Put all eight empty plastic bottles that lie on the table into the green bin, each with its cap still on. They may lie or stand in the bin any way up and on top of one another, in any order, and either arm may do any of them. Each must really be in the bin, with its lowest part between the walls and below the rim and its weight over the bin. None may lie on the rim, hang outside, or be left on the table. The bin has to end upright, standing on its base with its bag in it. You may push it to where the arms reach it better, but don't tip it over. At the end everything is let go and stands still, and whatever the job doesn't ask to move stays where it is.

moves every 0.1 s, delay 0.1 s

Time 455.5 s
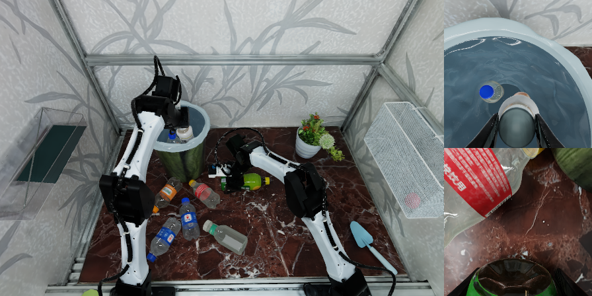C550 R500720382455589496492501600074 L459657411510580560599489498039

R501503498 L499533526506488506500
R501502498499500499460 L498529518506491505500
R501502498499500499460 L497528512505494504500
R502493498498501499460 L498523507504496503500
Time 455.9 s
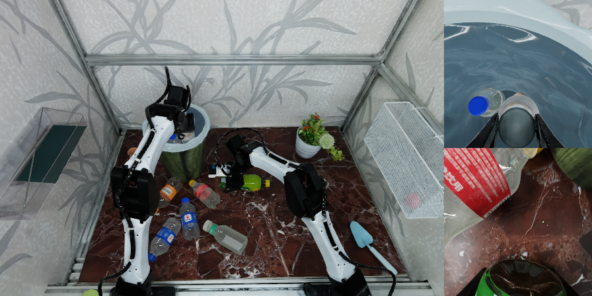C550 R500720382455589496493501600062 L460671418501580560600493507039

R503483498498501500460 L498516504504497502500
R504478497491512501460 L499512499502497502500
R503472498484523503490 L499514494
R500467498478534505490 L500515491497499502500
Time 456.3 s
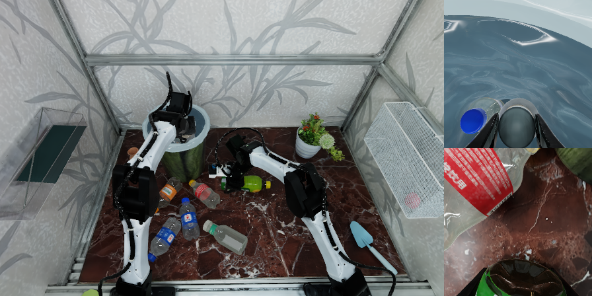C550 R501720380457590494498506600062 L459675422499576565599494509039

R498461499474540507490 L500516488495499501500
R497458502471544508490 L501516486494499501500
R495454504470546509490 L501516486493499501500
R491452505470546509490 L501515485493499501515
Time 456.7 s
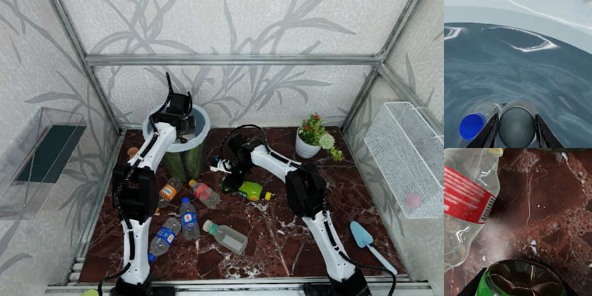C550 R502718378454588487535531589062 L459675423498574567599494509039

R489453503468546509490 L501515485493499501515
R487451503468545508490 L501515485493499501510
R486449504467545508490 L501511487494500501500
R486448506467544508490 L501496490496500501500
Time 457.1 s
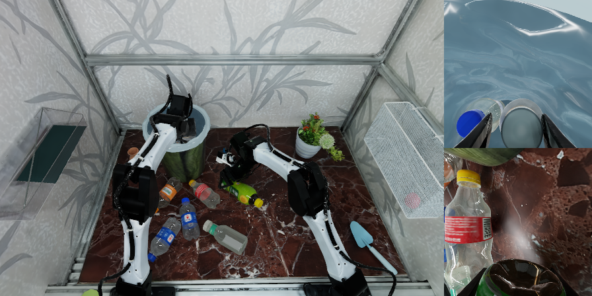C550 R500714378446583483567554551062 L459678422498576565599494510053

R486448506466544508490 L501481494
R486448506465544507490 L500457495503503499500
R486446506465543507490 L499439496507505497500
R485441507465542507490 L503431483510510497500
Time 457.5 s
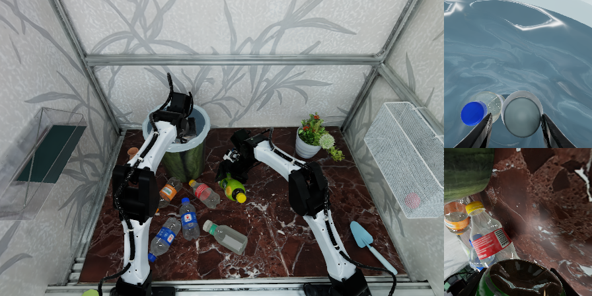C550 R497709377439577480579561495062 L460674420499578563599494509053

R485437507466542508490 L508420470513513496500
R485430506467541508490 L516414456515515497500
R486426503467540508490 L523415449516515498500
R488426499471535508490 L531427445514516500500
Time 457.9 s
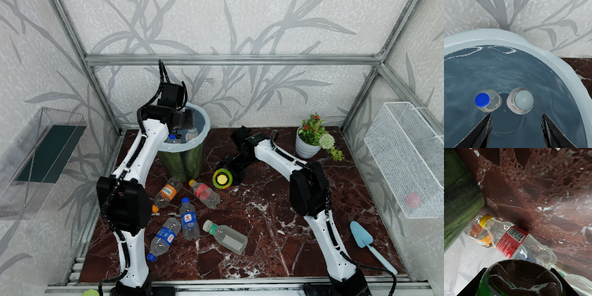C550 R494705377434572479570549448062 L462657413507572569600490500053

R489429496475530508490 L537440443511516501500
R490438495483522508490 L538451441509516503500
R492445497489516507490 L535456439508515504500
R493452498495510507490 L532461435508515505513
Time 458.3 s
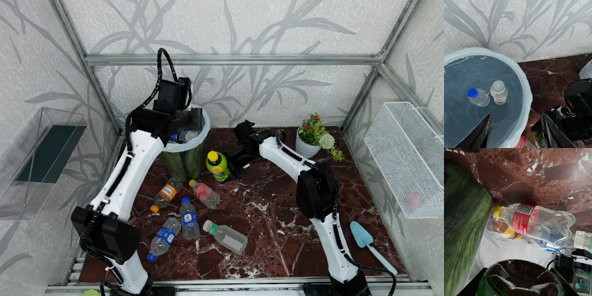C550 R493693376427567483544526414062 L475633392522561576597490480053

R493456498499506507490 L529464432508515506513
R494459498502502508490 L522477434508514508507
R495459499505500508490 L517488438507513509500
R495460500506499508490 L508506451505509512500
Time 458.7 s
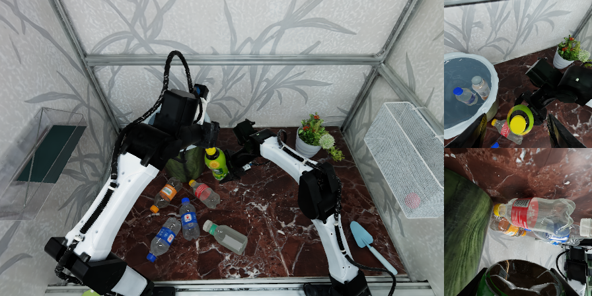C550 R492692375427566483537518409062 L487623372533557575593494463065

R495460500507499508490 L503517463505507513500
R495460500508498508490 L498521480504503512500
R496460500508498508490 L496518491505501510500
R496464500508498507490 L496507500506499506500
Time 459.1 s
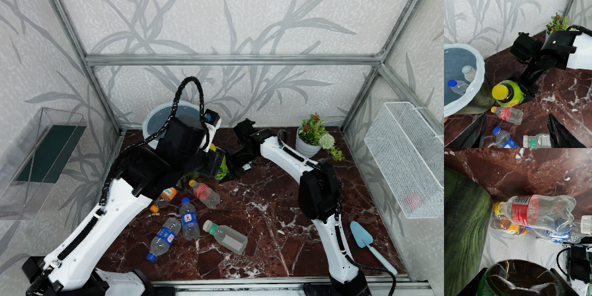C550 R492690375425565484536518409062 L490630355535561571587505452065

R497473501506499505490 L497501503507499504500
R497486502504499503490 L498493505507499501500
R498498502 L499489506507499500500
R499503502 L499488506506499499500
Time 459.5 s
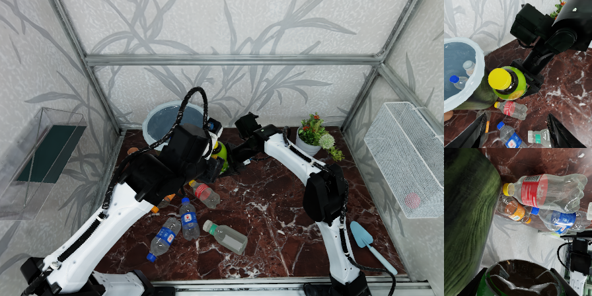C550 R491681375422561486536525410062 L489634354532562571587510452065

R499503502 L500488506506499499500
R499504502 L500489505506499499500
R500504501 L500489506506499499500
R500505501 L500490504505500499500
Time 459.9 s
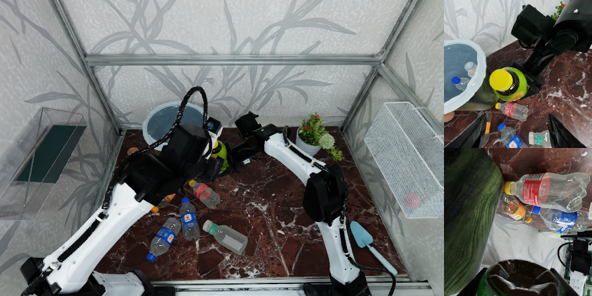C550 R491680375422561487536527410062 L489633354532561572587511452065

R500506500 L500493503503500499500
R500506500 L500496502
R500506500
R500505501
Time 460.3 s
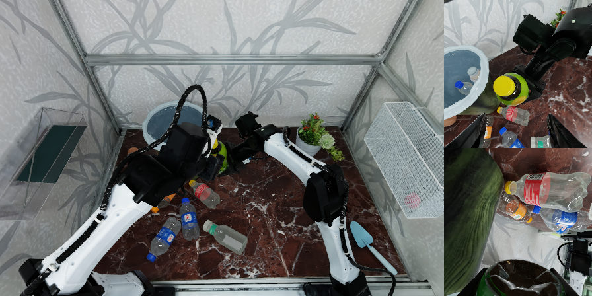C550 R491680375422561487536527411062 L489631355532558574587512452065

R501505501
R501505501
R501505501
R501505501
R501503500
hold
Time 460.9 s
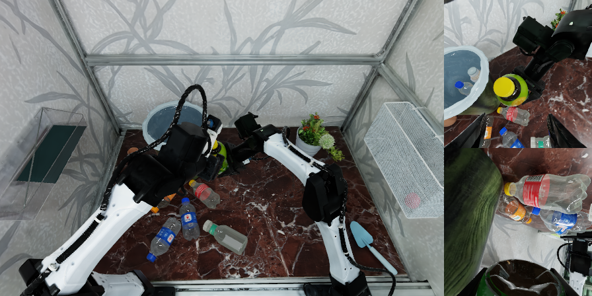C550 R491681375422561486536526411062 L489631355533558574587512452065

hold
hold
hold
hold
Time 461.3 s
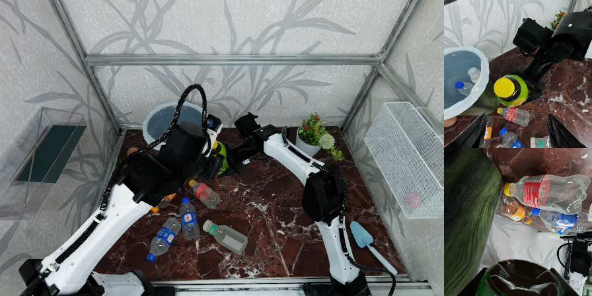C550 R491681375422561486536526411062 L489630355533558575587512452065

hold
L500502499
L500502499
L500502499
L500502500
L500502500
L500502500
L500502499
L500502499
L500502499
hold
L500502499
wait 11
L500502508
L500504515
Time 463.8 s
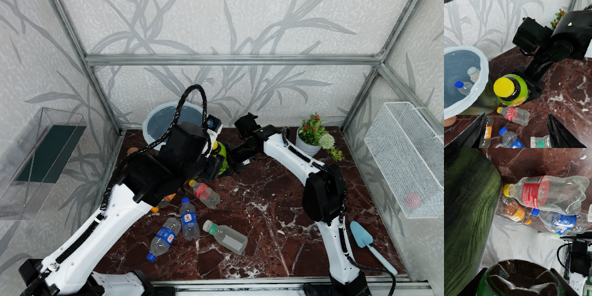C550 R491682375422561486536526410062 L489631355533558574587512452065

L500506524
L502508531
L507509532
L510508530503502499500
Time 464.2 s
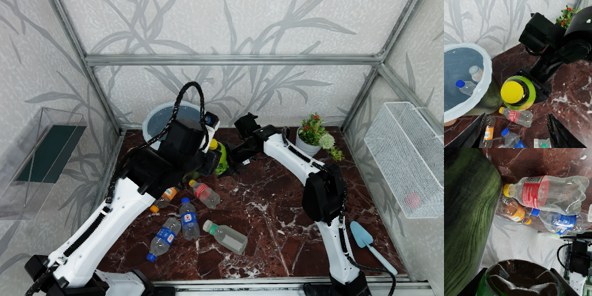C550 R491682375422561486536526410062 L487634361531561573588512454065

L512505524504502499500
L511504521504502499500
L510501517504502499500
L508500515503501499500
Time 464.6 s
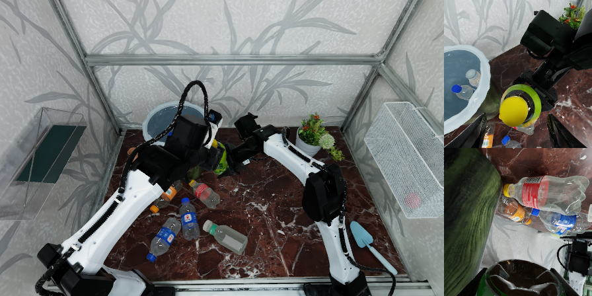C550 R491682375422561486536526410062 L489637366531561573587512453065

L506500513503501499500
L506500512503501499500
R500500500 L504498510503500499483
L504498508502500499483
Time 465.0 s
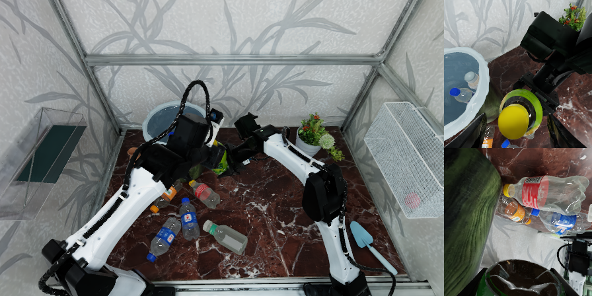C550 R491682375422561486536526410062 L490638368532560573587512452062

R500499500500500500504 L504499508502500499490
L504499508
L504498507502500499476
R500498501 L503499506502500499476
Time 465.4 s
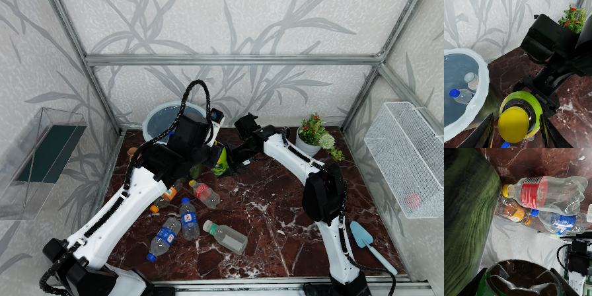C550 R491682375422561486536525410062 L491638369532559574587512452044

R499498501500500500490 L501498504501500499487
R499498501500500501504 L503498502501501499494
R499498501500500501530 L503498502501501499469
R499498501501500501530 L503498502501501499469
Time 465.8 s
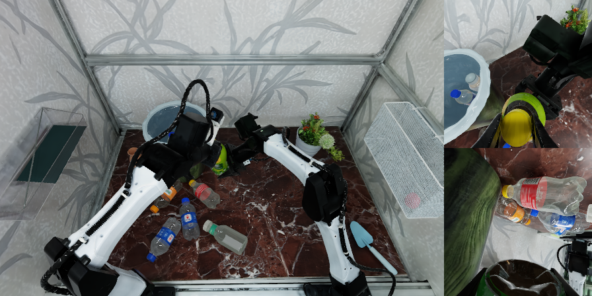C550 R491682375423562486536525410062 L490638370531559574588512453031

R499498501501500501519 L502498501501501499469
R499498501 L501496500
R507492502 L500496499
R514486503 L500496499
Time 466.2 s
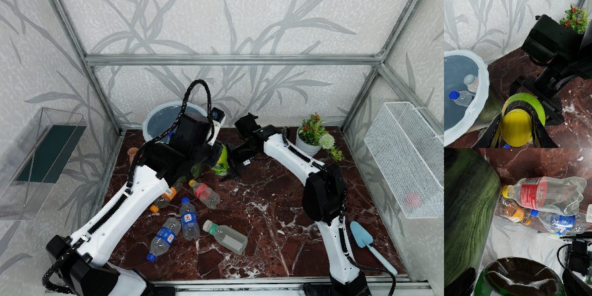C550 R491682375423562486536525410090 L491639370532559574587513452031

R523479503502498500500 L499496499
R531472504504497500500 L499497499
R529475496511489499500 L492497491499501502490
R525484486517482497500 L486496484498501504490
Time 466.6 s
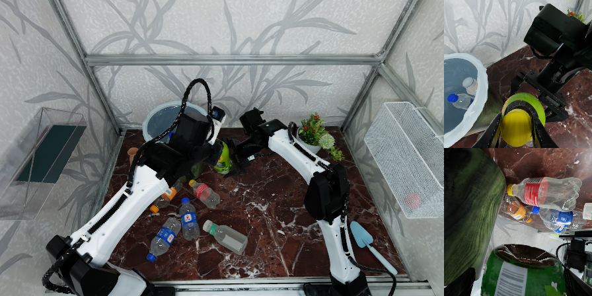C550 R496676377423562488537529411090 L492638371534558574587512452031

R518496469524472493500 L478486474498504506490
R517506459529466490500 L473475464498506507490
R516519448532462487500 L476458464502507505490
R516532441533459484500 L482445466507508503490
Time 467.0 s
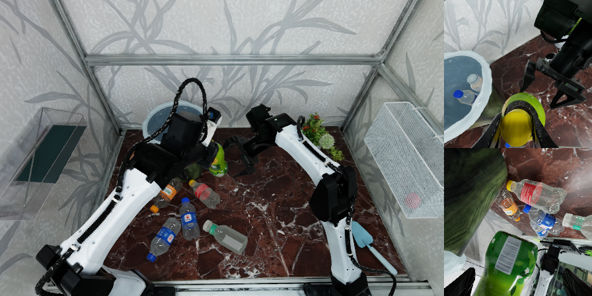C550 R502672371428568486556546431090 L488634365535560572585514448031

R515546439533458482500 L488437481513506502490
R513557440532457480500 L491426496520503501490
R506562448533457482500 L491433511521500503490
R503559462535458484500 L487454522518496509490
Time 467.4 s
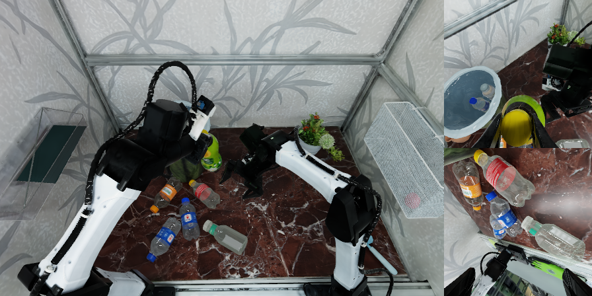C550 R506682349446582481583549475090 L485614359540549577581520445031

R497553482536460486500 L481482539512490517490
R490548496536461487500 L474496550510486522490
R482543513535464488500 L466505556507482526490
R479541522533466487500 L459508556506480527490
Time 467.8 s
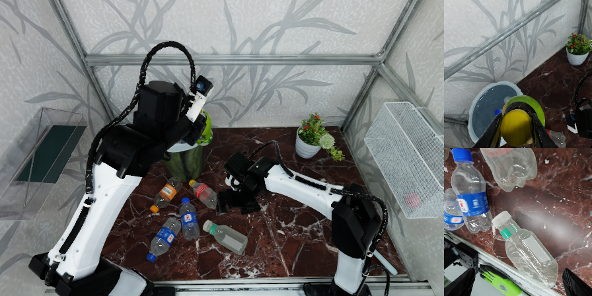C550 R503695338462592491589539526090 L480606370528543586581538455031

R477535536530470486500 L461508548505481525490
R476527546529473486500 L464508540504483522490
R479513551526478488500 L472504527503487517490
R484505549523483489500 L477499519503489513490
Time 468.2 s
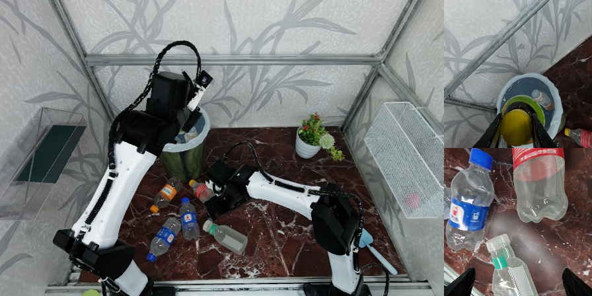C550 R494701345470595507578520560090 L471611385504544590576556468031

R492506539516488490500 L483496512503492509490
R500511529510492490500 L487495509502493507490
R506517518505495490500 L490496506501495505490
R509520514502497490500 L492498505501496504490
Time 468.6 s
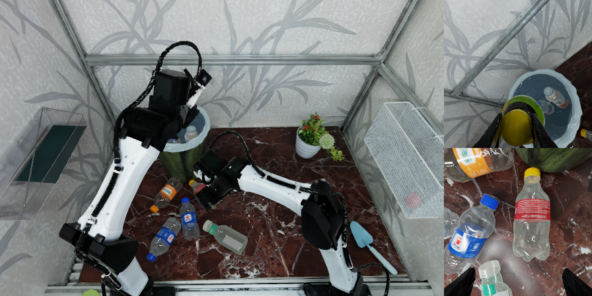C550 R487696356470593521570507572090 L467611389496542591573563474031

R509521510501499491500 L492501502500496503490
R509521508500500492500 L493501502500496503490
R509521506499500493500 L493502502500497503490
R508520506499500494500 L494502502499497502490
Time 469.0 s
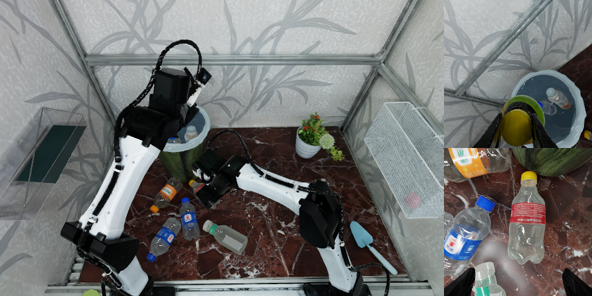C550 R487697358472593522568503573090 L467610389495541591573564475031

R508520506499501494500 L495502501499497502490
R507520506499501494500 L497503501
R507518505499501495500 L498502500
R505511503499500497500
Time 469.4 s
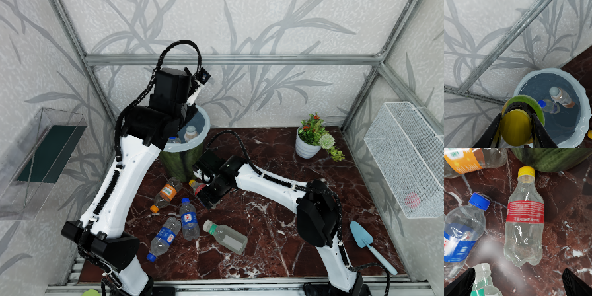C550 R488700359475594521568502573090 L465611390492541591572565477031

R502503501
hold
L501502499
L501502499
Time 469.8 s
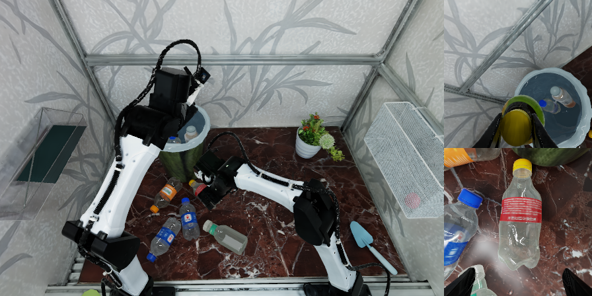C550 R489702359477595521568500573090 L465610390491541591572565477031

hold
hold
hold
hold
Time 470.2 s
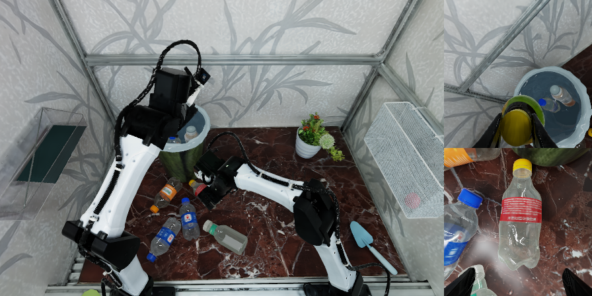C550 R489702359477595521568500573090 L465611390491542590572565477031

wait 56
L499507503498499495507
L498514505496498491500
L495529510491495482500
L491543514486492475500
L489563519479488467500
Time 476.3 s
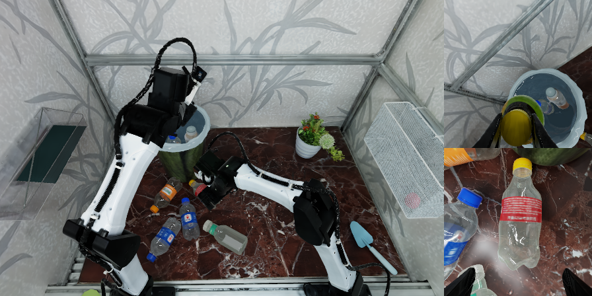C550 R490702359477595521568500573090 L464613392494545589579556477031

L489578520473486462500
L490589521470485465500
L491592521469484469500
R499510502501502500500 L495588519473484474500
